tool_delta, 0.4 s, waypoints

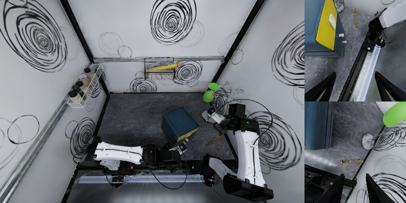R 429 625 333, 12 88 46, 76 -38 52, 50. L 134 689 161, 60 75 27, 42 -2 -91, 89. Camera 893, 0 76 65, 100 0 0

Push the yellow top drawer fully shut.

done
